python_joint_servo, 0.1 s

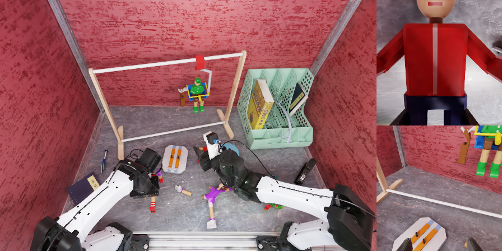R joints 54 81 45 22 21 5, 311 7 239, 83 51 -22, 52 -85 1, 51. L joints -27 66 47 -63 0 -34, 175 213 107, 12 -7 -99, 10 -99 8, 50. Camera -119 73 890, 63 -1 -77, 0 -100 2
right.servo_j([0.940, 1.408, 0.780, 0.389, 0.368, 0.088])
right.gripper.move(0.051)
left.servo_j([-0.469, 1.151, 0.822, -1.103, 0.005, -0.589])
left.gripper.move(0.050)

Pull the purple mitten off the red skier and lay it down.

right.servo_j([1.009, 1.393, 0.638, 0.619, 0.189, 0.109])
right.gripper.move(0.050)
left.servo_j([-0.424, 1.208, 0.942, -1.160, 0.144, -0.305])
left.gripper.move(0.008)
